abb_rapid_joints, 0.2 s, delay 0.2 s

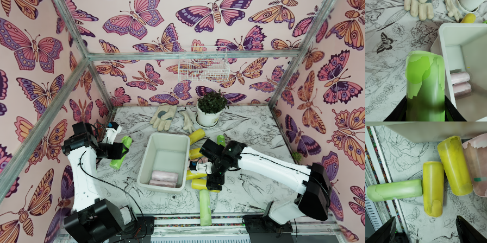R joints 53 89 72 -65 -9 -25, 157 -51 134, -5 21 -98, 98 -18 -9, 78. L joints 27 73 74 -74 31 35, 263 341 221, 45 -36 -81, -29 -92 25, 42. Camera -118 72 883, 63 0 -77, -1 -100 -1
T_ROB_R: MoveAbsJ [53.1,88.5,71.7,-65.2,-8.9,-25.1], vmax, fine, tool0;
T_ROB_R: g_MoveTo 77.5;
T_ROB_L: MoveAbsJ [26.7,73.5,73.6,-73.5,31.1,35.0], vmax, fine, tool0;
T_ROB_L: g_MoveTo 41.5;

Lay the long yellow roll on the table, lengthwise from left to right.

T_ROB_R: MoveAbsJ [50.5,82.0,61.8,-60.3,-4.9,-28.4], vmax, fine, tool0;
T_ROB_L: g_MoveTo 20.2;
